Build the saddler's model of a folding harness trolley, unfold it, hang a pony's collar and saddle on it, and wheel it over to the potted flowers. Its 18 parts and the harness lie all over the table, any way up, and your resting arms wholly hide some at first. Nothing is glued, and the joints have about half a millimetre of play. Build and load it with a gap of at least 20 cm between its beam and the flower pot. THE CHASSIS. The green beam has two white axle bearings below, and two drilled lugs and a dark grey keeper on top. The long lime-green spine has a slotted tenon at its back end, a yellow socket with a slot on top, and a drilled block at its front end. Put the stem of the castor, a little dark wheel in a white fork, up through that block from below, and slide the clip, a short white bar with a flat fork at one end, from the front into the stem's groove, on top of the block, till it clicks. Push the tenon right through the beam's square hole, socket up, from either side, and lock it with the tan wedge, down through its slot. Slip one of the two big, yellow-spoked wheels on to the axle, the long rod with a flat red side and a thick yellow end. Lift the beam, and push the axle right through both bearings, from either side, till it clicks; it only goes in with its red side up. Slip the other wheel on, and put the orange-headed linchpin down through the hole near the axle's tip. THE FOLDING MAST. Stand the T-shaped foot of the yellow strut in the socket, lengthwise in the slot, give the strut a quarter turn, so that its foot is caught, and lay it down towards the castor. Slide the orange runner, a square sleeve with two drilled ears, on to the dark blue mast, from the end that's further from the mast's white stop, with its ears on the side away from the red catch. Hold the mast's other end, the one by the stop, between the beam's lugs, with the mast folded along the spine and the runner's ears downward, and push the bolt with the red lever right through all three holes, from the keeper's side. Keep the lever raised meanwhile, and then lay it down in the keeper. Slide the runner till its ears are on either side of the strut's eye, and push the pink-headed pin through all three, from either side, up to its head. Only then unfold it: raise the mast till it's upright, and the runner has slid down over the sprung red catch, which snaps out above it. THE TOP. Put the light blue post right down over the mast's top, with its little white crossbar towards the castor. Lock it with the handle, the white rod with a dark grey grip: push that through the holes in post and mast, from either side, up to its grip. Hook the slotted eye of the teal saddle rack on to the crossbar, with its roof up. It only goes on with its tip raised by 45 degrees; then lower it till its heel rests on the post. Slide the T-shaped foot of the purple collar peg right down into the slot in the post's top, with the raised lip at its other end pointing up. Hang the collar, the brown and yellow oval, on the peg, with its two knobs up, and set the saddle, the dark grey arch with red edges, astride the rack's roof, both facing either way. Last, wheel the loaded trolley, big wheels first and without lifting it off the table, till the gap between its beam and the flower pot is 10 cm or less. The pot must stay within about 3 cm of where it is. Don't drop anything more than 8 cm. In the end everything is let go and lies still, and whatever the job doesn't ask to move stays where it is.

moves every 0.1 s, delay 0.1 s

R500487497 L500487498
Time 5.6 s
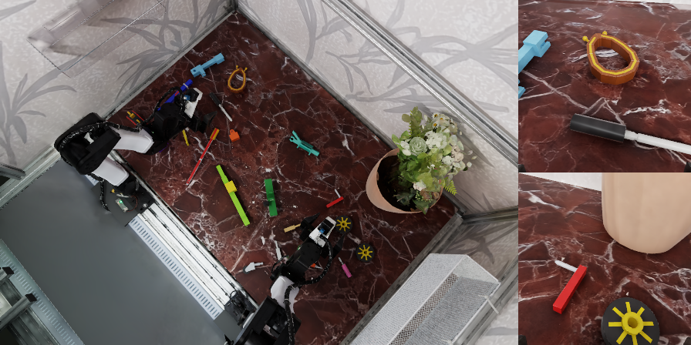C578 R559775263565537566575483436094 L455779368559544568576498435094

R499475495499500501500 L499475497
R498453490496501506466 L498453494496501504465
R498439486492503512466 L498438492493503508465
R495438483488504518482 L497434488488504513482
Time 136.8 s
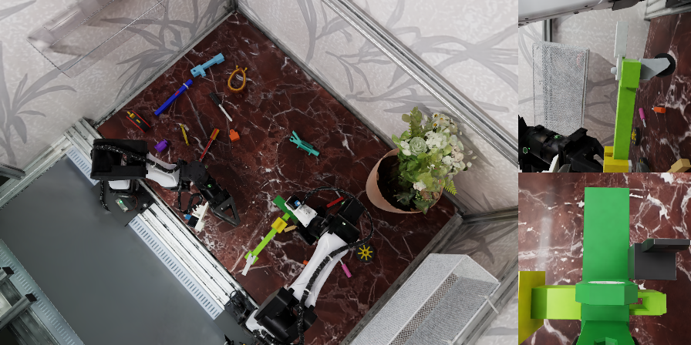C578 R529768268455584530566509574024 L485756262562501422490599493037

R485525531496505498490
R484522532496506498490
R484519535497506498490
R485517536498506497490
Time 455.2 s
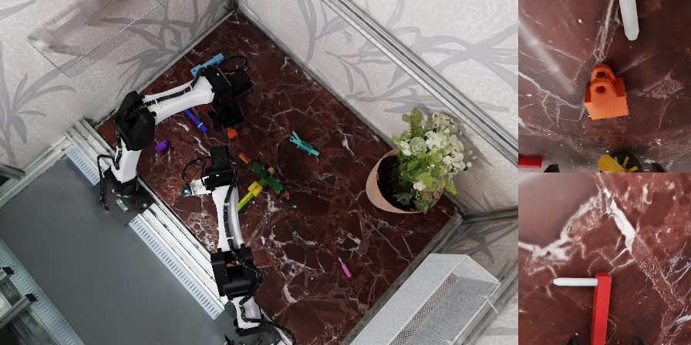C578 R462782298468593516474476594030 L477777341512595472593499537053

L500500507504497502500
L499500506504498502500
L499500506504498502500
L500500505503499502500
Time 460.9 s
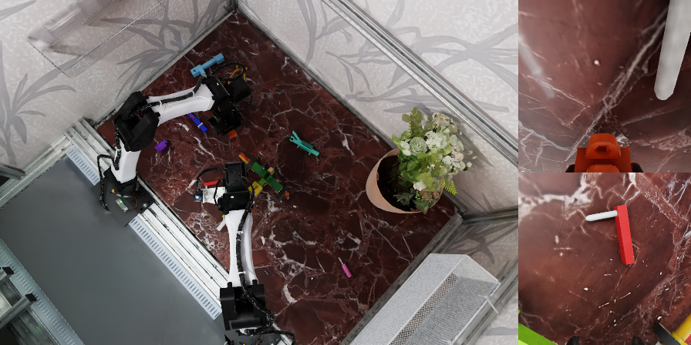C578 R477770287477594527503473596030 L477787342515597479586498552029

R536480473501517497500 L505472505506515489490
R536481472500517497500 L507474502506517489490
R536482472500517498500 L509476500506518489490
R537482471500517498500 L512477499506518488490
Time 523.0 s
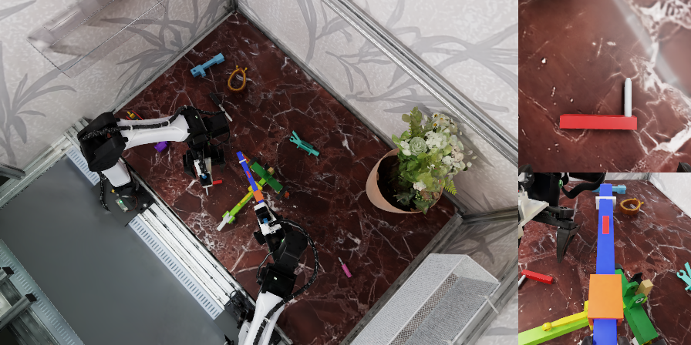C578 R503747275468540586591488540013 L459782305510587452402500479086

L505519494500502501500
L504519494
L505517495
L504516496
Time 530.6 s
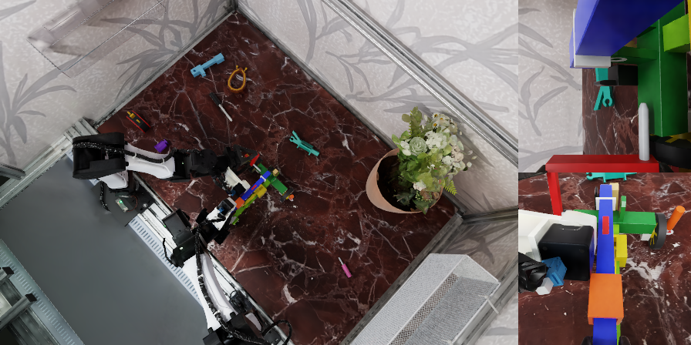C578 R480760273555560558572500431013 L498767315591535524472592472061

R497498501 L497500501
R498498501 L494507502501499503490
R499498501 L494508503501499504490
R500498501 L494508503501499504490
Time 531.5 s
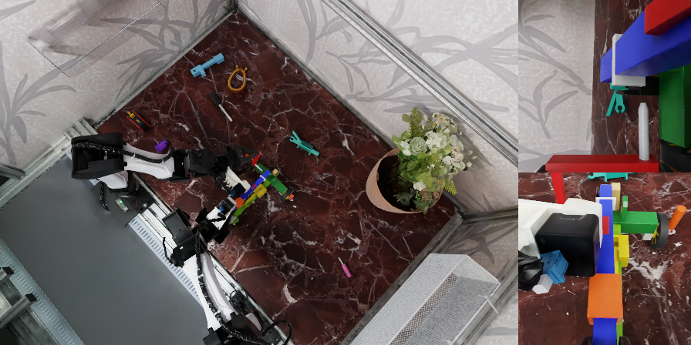C578 R480760273555561558573501431014 L498765314592532523475593472061

hold
hold
hold
hold
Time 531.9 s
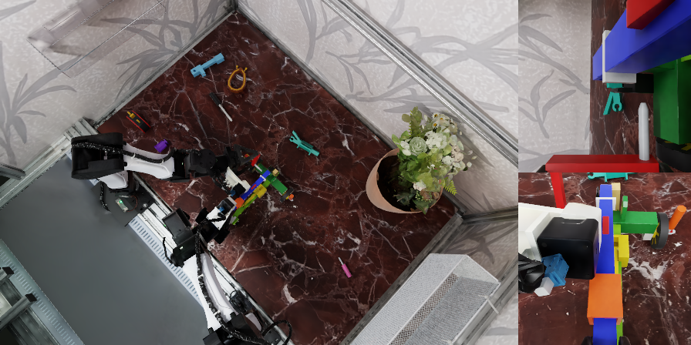C578 R480760273555561558573500431014 L498766314591533524474593473061

R502500499
R503501499
R504501499500499500490
R504501498500498500490
R505502497
R505503495500498500490
R505502494500497501490
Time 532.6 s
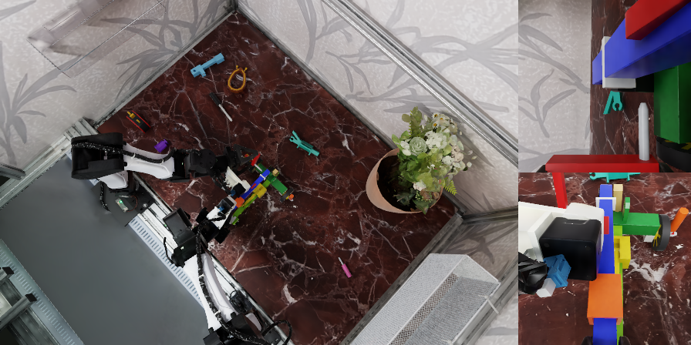C578 R480760274554560559574499432014 L498766315591533524474593473061

R505501494500497501490
R505500495
R504501496501498502490
R504502495500498501490
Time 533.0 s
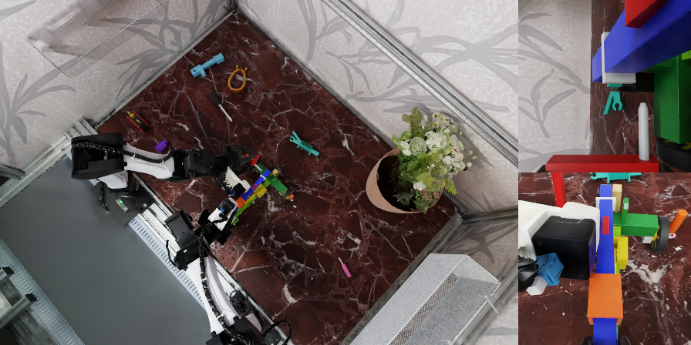C578 R481760273553560560575499434014 L498766315591533524474593473061

R505503495500497501490
R505502495500497502490
R505502495501497502490
R504502496501498502490
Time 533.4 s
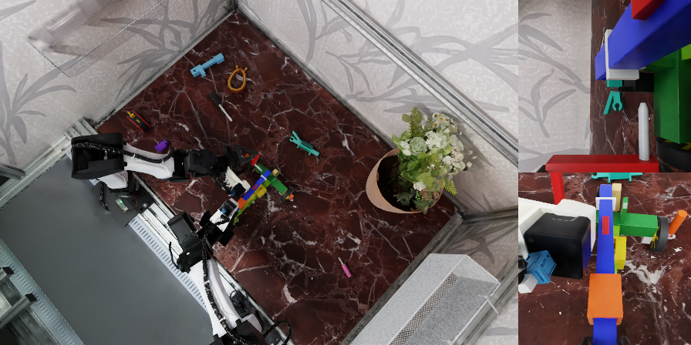C578 R482760272552560561577499436014 L498766315591533524474593473061

R503502496501497502490
R503502496
R504502496
R503502496500498502490
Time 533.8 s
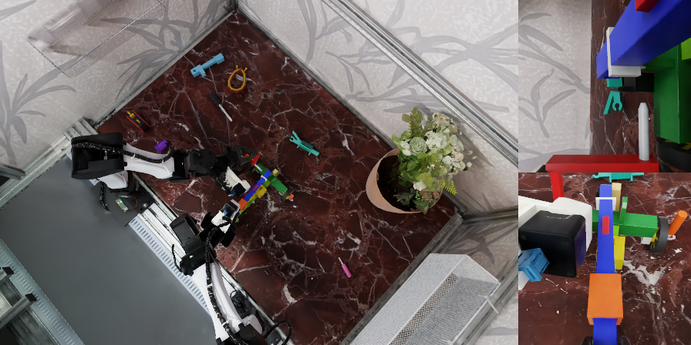C578 R483761272551560562578499437014 L498766315591533524474593473061

R503503496500497501490
R503503496
R502502496
R501501498
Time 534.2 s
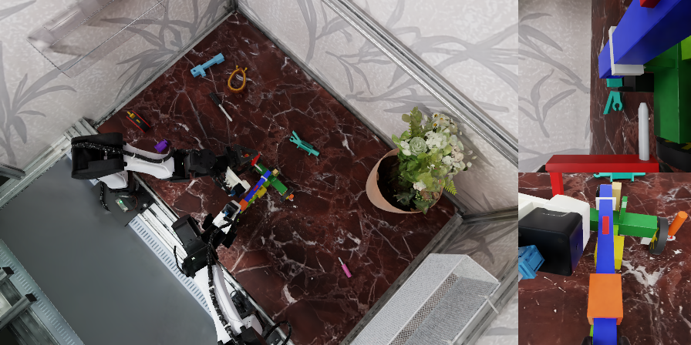C578 R484761271550560563579498439014 L498766315591533524474593473061

R501501497
R501501497
R501501498
hold
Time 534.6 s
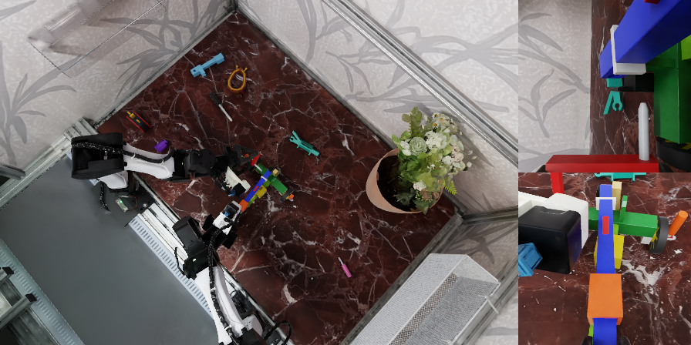C578 R484761271549560563580499440014 L498766315591533524474593473061

hold
hold
hold
hold
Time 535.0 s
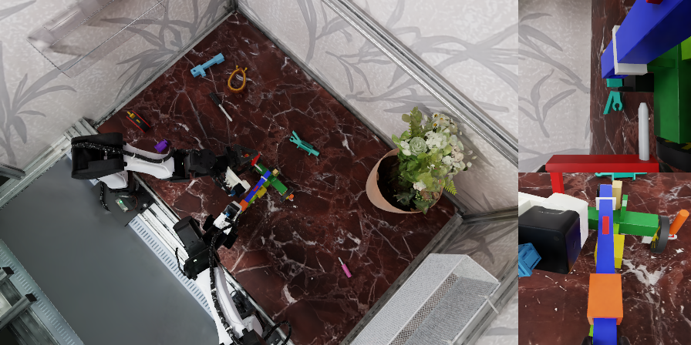C578 R484761271548560564580500440014 L498766315591533524474593473061

hold
R499500500
R499501500500501500490
R499501500500502500490
hold
R500501500500503500490
R500501500500504499490
R500501500500504499490
R501501501499504498490
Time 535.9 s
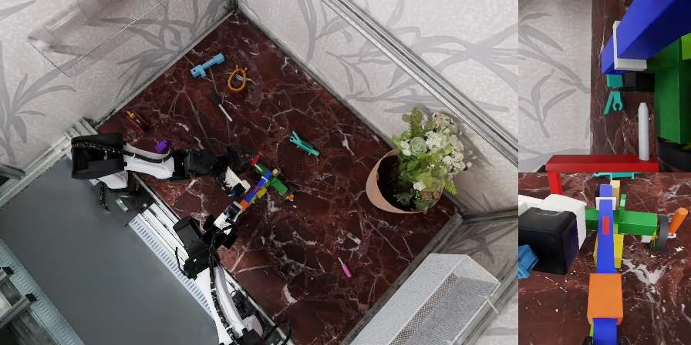C578 R484761271549560563578501438014 L498766315591533524474593473061

R500501500499503499490
hold
R500501499500502499490
hold
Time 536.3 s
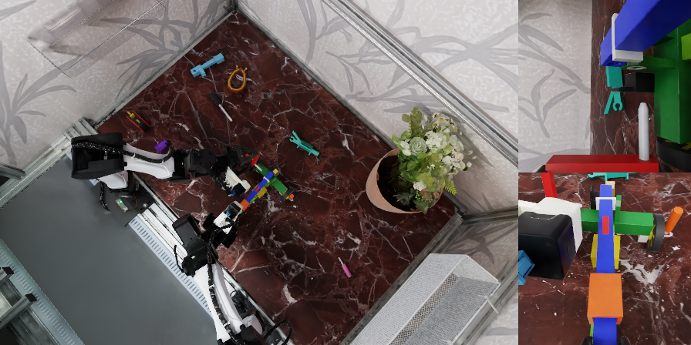C578 R484761271551560562576501436014 L498766315591533524474593473061

R499501500500502499490
hold
R500500500500502499490
R500500500500502500490
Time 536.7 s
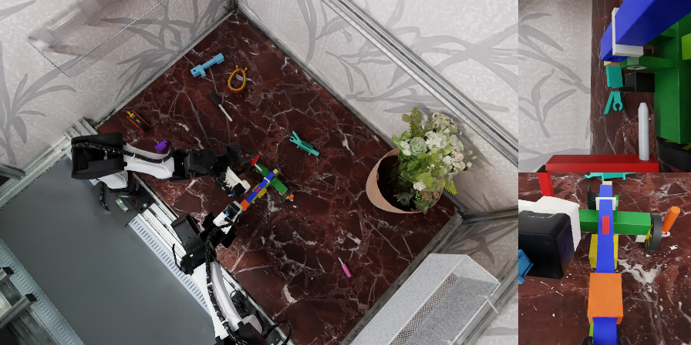C578 R484762271553560560575500434014 L498766315591533524474593473061

R501500500500503500490
hold
hold
R501500500501502499490
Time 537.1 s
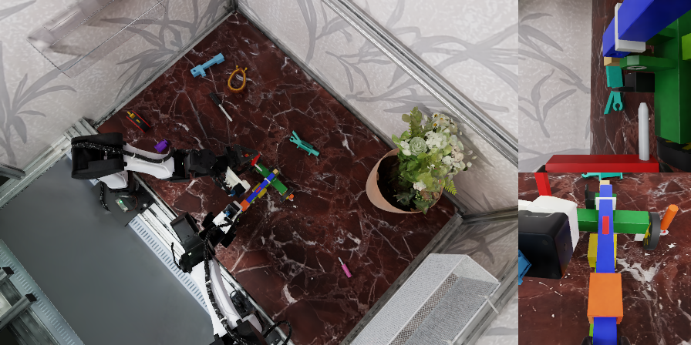C578 R484762271554560559574500432014 L498766315591533524474593473061

R501500500501503499490
R501499500501503499490
R502499500501503499490
R503498500
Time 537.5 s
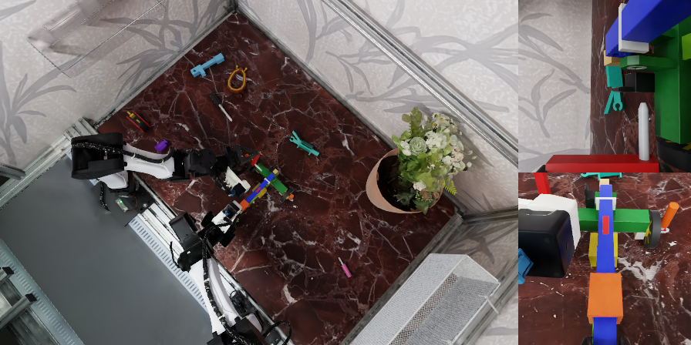C578 R483762271555560559573501431014 L498766315591533524474593473061

R503498500
R503498499
R503499499
R503499499
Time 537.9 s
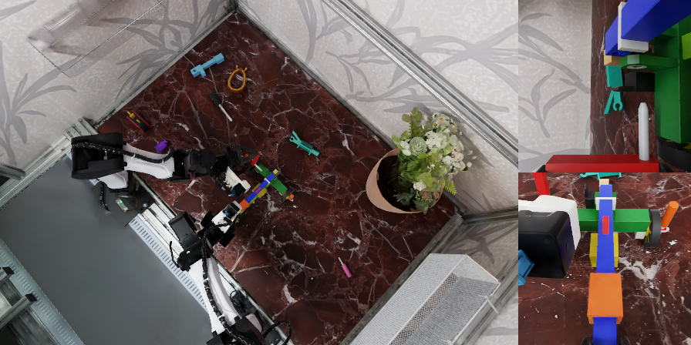C578 R483762271555560559572502431014 L498766315591533524474593473061

R503499500
R503499500
R503498500
R502498499
R502498499
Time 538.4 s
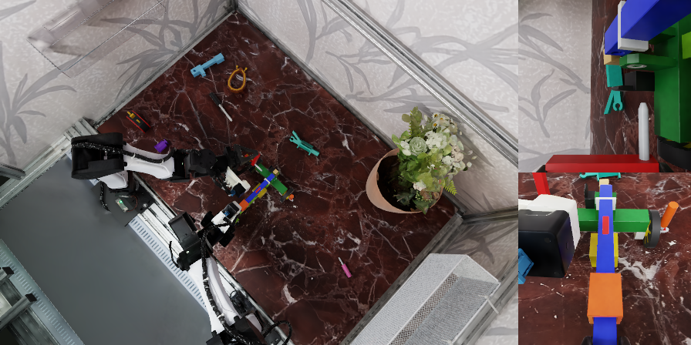C578 R483762271555559558572501431014 L498766315591533524474593473061

R502499500
hold
hold
R502501500
R503502500
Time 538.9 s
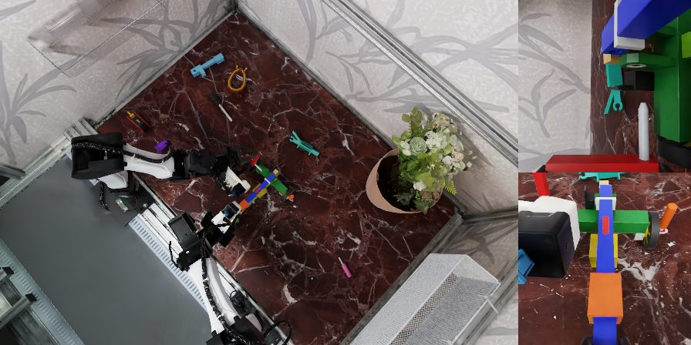C578 R484762271556558558572500430013 L498766315591533524474593473061

R500505501
R497508501499499504490
R495509501499498505490
R495511501499498505490
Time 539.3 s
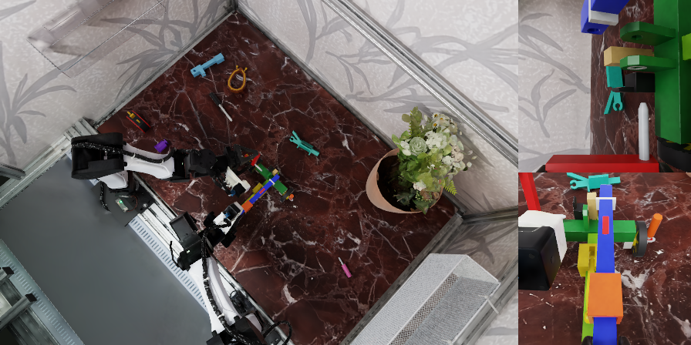C578 R486761271560556557570498429013 L498766315591533524474593473061

R495512500499498505490
R495512500499498505490
R494511502499498505490
R494509503499498505490
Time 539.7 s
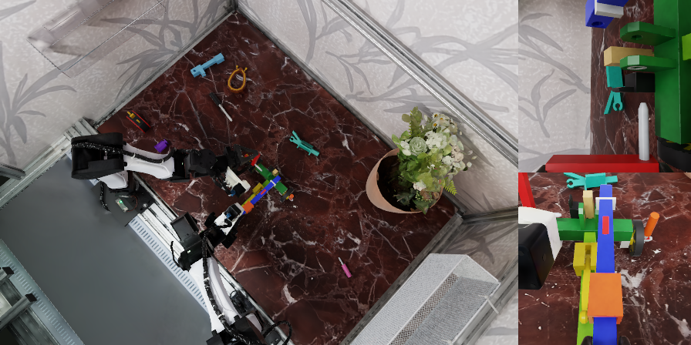C578 R487761270561556557569497428014 L498766315591533524474593473061

R493509503499498505490
R493509503499498506490
R492509503499497506490
R492509502499497505490
R493509501498497505490
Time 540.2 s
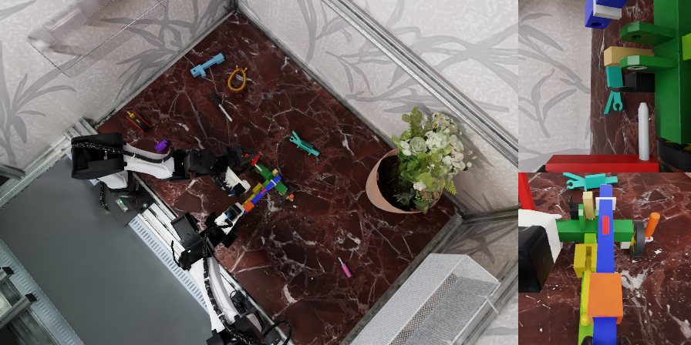C578 R487762271560556557569499428014 L498766315591533524474593473061

R494506500498498504490
R496504500499498502490
R497503499
R498503499
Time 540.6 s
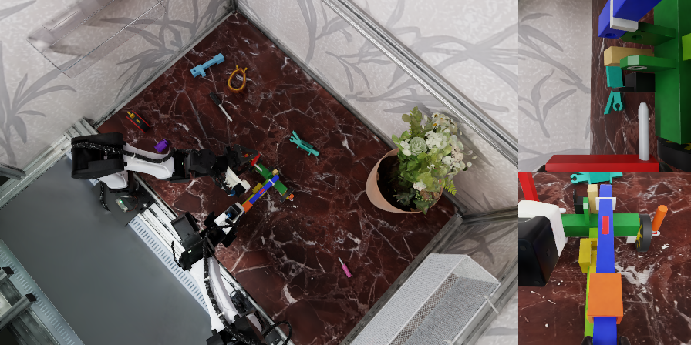C578 R486763271558557558570501428014 L498766315591533524474593473061

R498503498
R499503498
R499503498
R499502498
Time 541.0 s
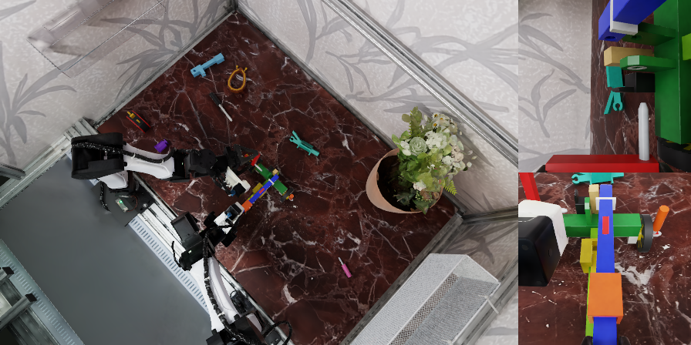C578 R486763271558557558570501429014 L498766315591533524474593473061

R499502498
R499502498
R500501498
R500501498
hold
R500496500
R501491501500500500490
R500491501
R500492501
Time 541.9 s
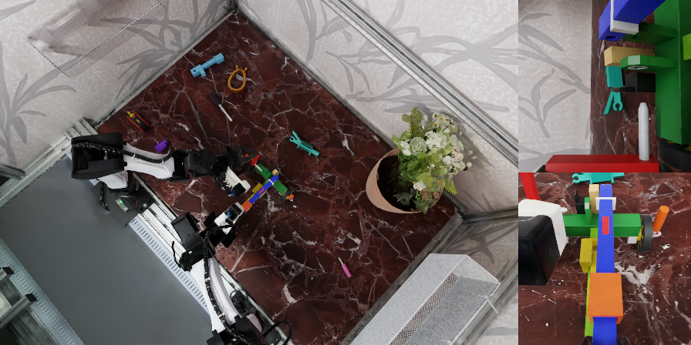C578 R486763271558557558571501429014 L498766315591533524474593473061

R500493502
R500493502
R500493502
R500493502
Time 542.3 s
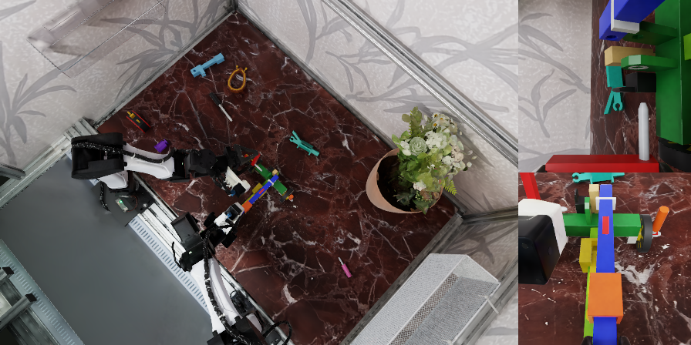C578 R486763271557558558571501429014 L498766315591533524474593473061

R500493502
R500494502
R500495502
R500496502
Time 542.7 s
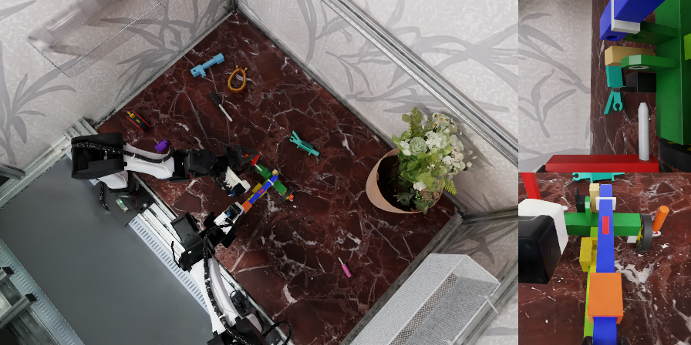C578 R485762271557559558571500430014 L498766315591533524474593473061

R500496503
R500496503
R500496502
R501497502
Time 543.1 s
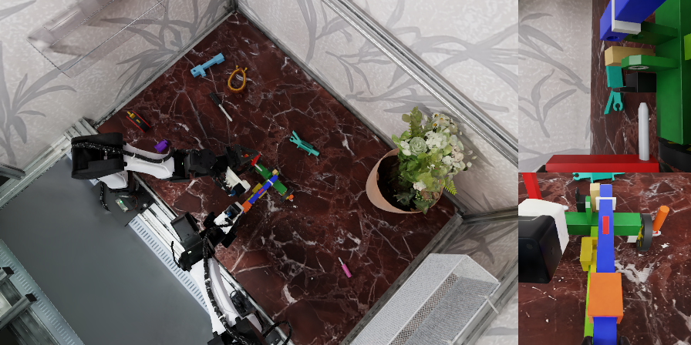C578 R485762271557559557571500430014 L498766315592533524474593473061

R501497501
R501497501
R501497501
R501497501
R501497501
R501497501
R501497501
R501497501
R501497501
R498499501
R496500502500499501490
R495501502
R494502502
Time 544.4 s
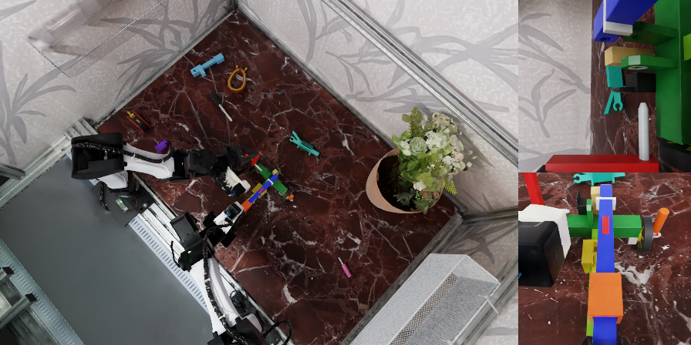C578 R485761271557558558571501429014 L498766315592533524474593473061

R493503502
R492504502
R493506500
R494509499497499500490
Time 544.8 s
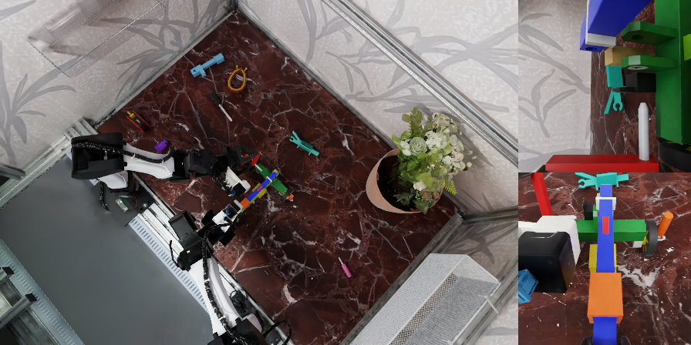C578 R484759272556558559571504430014 L498766315592533524474593473061

R496511498496499499490
R497511498496499499490
R497511498496499499490
R497511498496499499490
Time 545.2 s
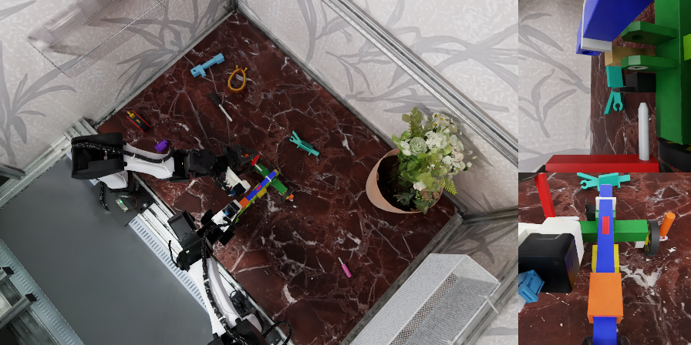C578 R484759273556558560571504430014 L498766315592533524474593473061

R497509498496499499490
R498506498
R499504498
R499502499
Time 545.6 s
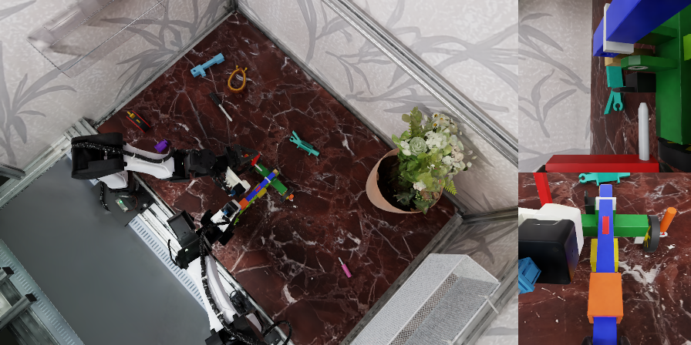C578 R483761272557558558571501430014 L498766315592533524474593473061

R498502499
R499501499
hold
hold
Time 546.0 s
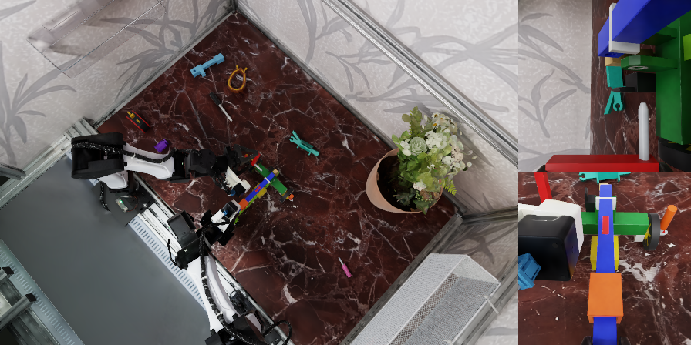C578 R483761272556559558571501430014 L498766315592533524474593473061

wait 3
R500501500
R500502500
R501503500
R501504500
R501505500
R501506500
R501507500
R501509500
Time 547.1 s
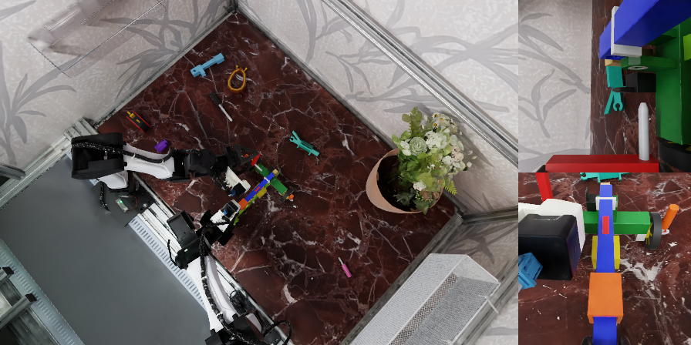C578 R483762272556559558572501430014 L498766315592533524474593473061

R501508499
R502507499
R502507498
R502507498
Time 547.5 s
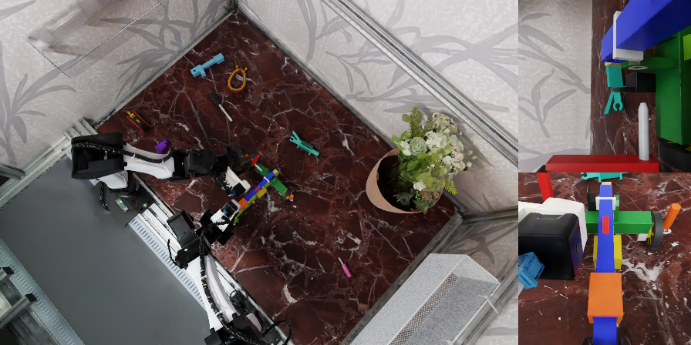C578 R482762273556559558571502430014 L498766315592533524474593473061

R502507498
R502506498
R502506497
R502505497
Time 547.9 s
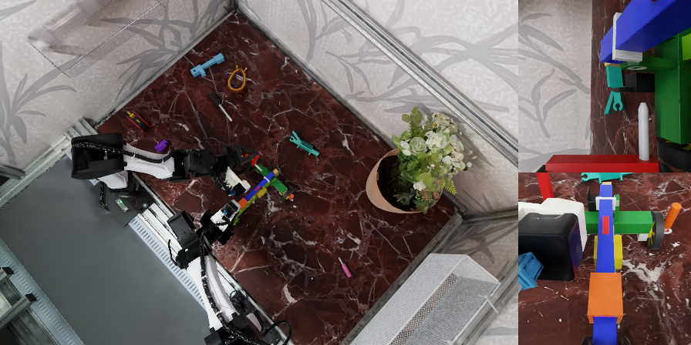C578 R483762273556558559571503430014 L498766315592533524474593473061

R501505497
R501504498
R501504498
R500504498
R500503498
R500503498
R500503498
R499503498
R500503498
R500502498
R500502498
